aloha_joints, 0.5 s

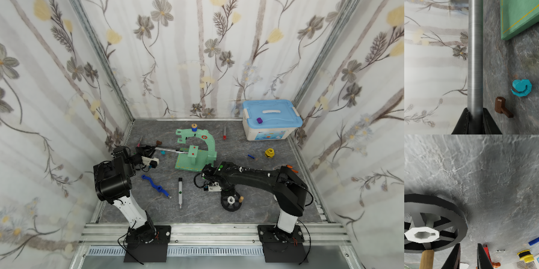R joints 59 105 73 -67 18 -31, 195 -81 65, 18 -28 -94, 98 5 18, 19. L joints 26 107 43 35 64 108, 409 339 107, 73 -64 -22, -26 4 -97, 16. Camera -126 60 897, 63 0 -78, 0 -100 0
[0.457, 1.865, 0.743, 0.608, 1.115, 1.894, 0.17, 1.030, 1.834, 1.272, -1.163, 0.310, -0.549, 0.20]

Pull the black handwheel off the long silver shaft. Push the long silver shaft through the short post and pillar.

[0.457, 1.865, 0.743, 0.608, 1.115, 1.894, 0.00, 1.073, 1.584, 0.968, -0.641, 0.481, -0.799, 0.19]
